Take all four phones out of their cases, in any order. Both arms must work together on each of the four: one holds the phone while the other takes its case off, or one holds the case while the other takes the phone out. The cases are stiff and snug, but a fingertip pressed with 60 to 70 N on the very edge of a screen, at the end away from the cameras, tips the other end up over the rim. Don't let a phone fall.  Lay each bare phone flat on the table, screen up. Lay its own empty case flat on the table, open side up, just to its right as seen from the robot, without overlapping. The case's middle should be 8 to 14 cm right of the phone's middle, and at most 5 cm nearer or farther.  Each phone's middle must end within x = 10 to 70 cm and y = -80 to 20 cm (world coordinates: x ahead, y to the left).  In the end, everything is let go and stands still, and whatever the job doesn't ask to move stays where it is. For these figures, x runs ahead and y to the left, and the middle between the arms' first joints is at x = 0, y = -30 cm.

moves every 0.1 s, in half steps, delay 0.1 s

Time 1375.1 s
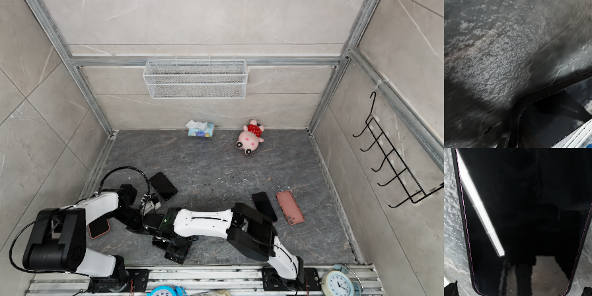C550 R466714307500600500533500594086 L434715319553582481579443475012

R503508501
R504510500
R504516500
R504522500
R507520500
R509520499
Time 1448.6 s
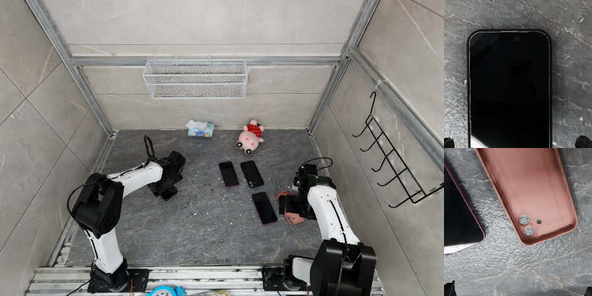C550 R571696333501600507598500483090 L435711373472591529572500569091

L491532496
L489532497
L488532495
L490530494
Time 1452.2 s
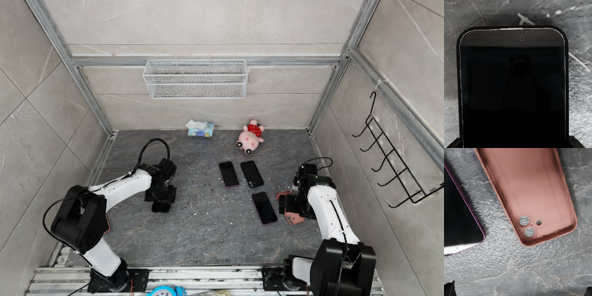C550 R572696333501600508598500483090 L437710352491599511599510492074

L526476462494560490490
L526476462496560489490
L526478462496560489490
L525478460497560488490
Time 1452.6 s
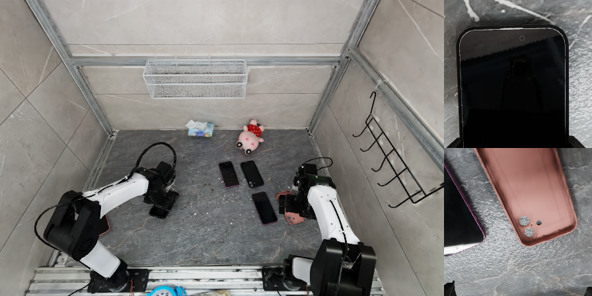C550 R572696333501600508598500483090 L439710346498600507593505465074

L527480459497560488490
L527480459498560485490
L530480460498560485490
L528480461500560484490
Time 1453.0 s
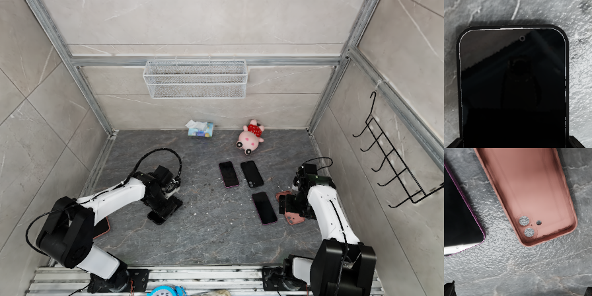C550 R572696333501600508598500483090 L440710341503600504583500444074

L530478460502560483490
L529480458501560481490
L531480459501558481490
L531480459502558480490
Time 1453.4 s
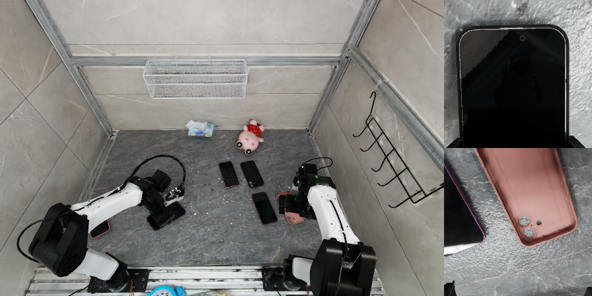C550 R572696333501600508598500483090 L442710334510599500562494422074

L531480459503558477490
L530480457505560476490
L531480459505560476490
L534480459506560475490
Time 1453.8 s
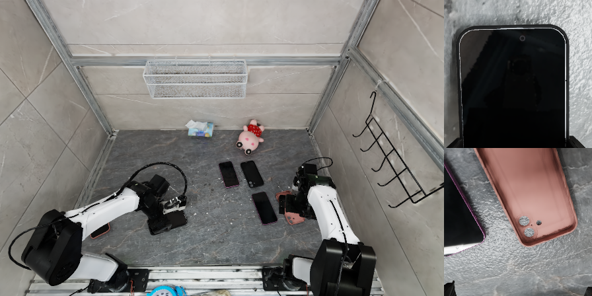C550 R572696333501600508598500483090 L443710329516599497541490410074

L534480459505558474490
L533480457507558473490
L534480459507558473490
L536480458509558472490
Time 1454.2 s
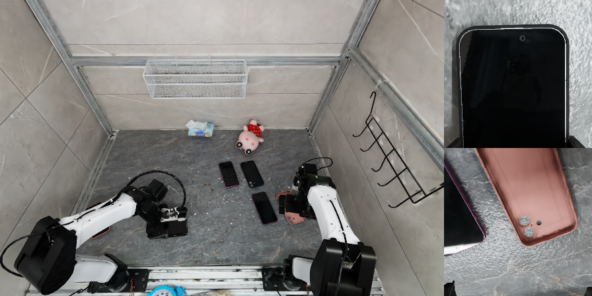C550 R572696333501600508598500483090 L445711322523597492512489401074

L536480458510558469490
L536480458510556469490
L537480460511554468490
L537488469511546471490
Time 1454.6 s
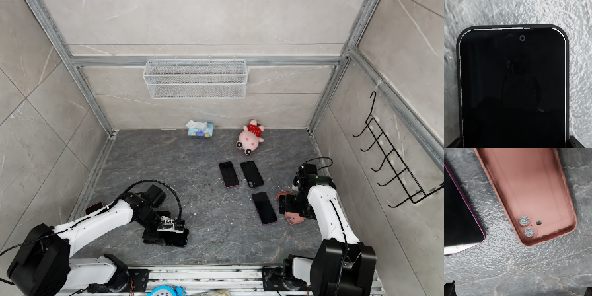C550 R572696333501600508598500483090 L446711317528595489489492401074

L534496475507538473490
L531504486506524478490
L529506494505516481490
L528506500503510482490
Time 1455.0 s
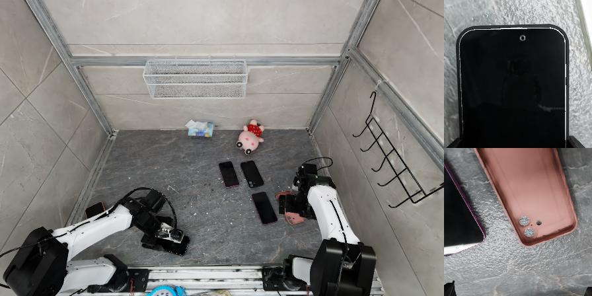C550 R572696333501600508598500483090 L448714313532594487473496404074

L527498503503506485490
L527496503501506486490
L527496503501504486490
L525500499499504487490
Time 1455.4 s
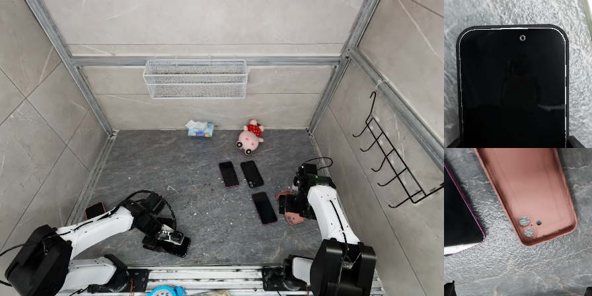C550 R572696333501600508598500483090 L448716313533594488471498404074

L522504499497504488490
L520504498498504489490
L520504498498502489490
L520502498498502489490
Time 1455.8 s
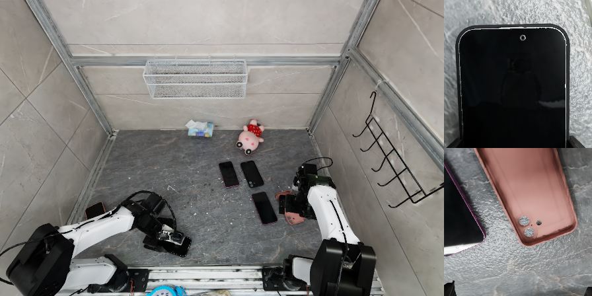C550 R572696333501600508598500483090 L449717313534593488470498405074

L520502498498502489490
L520502498498502489490
L520502498498502489490
L520504498498502489490
L520504498498502489490
L520502498498502489490
L510500497500502496490
L499498498500500500490
L499498498500500500519
L501498497500500500519
L502498496500502500515
L504494500
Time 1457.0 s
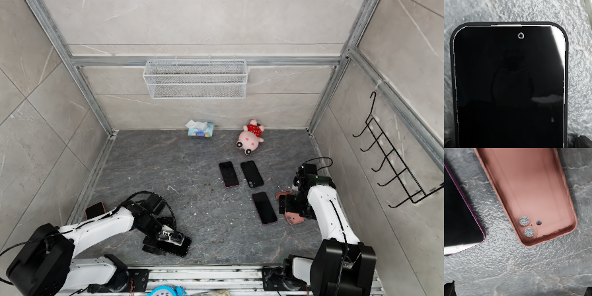C550 R572696333501600508598500483090 L448717313534593487470498405091

L505494501
L505492501
R470504492500490500500 L505480501
R441506486499478498500 L504468502
R421510479499470498500 L505456504
R417514470496472498500 L505450504501498497500
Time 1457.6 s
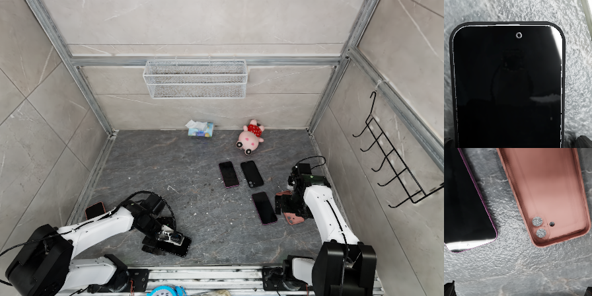C550 R565696334500600508600501492090 L448716313533593488470498405091

R423516467495476496500 L502452503
R425516467495476496500 L499456498496494500500
R427516466495476496500 L497464499493486500500
R428518468495478496500 L494470501488478500500
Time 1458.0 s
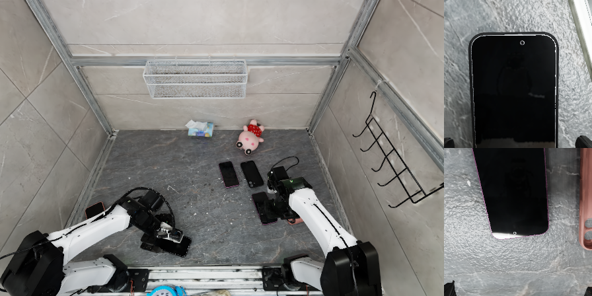C550 R551697330499600507599500512090 L448710313534593488471499404091

R429518470497478495500 L492476502487472498500
R428520472496478493500 L491478505485468497500
R426518476497476495500 L494480506484466496500
R426516481499476494500 L497480506483464494500
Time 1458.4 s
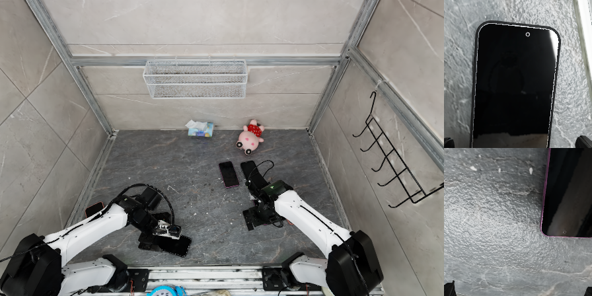C550 R537699325500600505595499530090 L446709314533593487482493402091

R420510486501476497500 L497482506482462492460
R417506488502476499500 L499484505482462492460
R420506489502476499500 L499486505480462493460
R419508487502474499500 L499488503480464493461
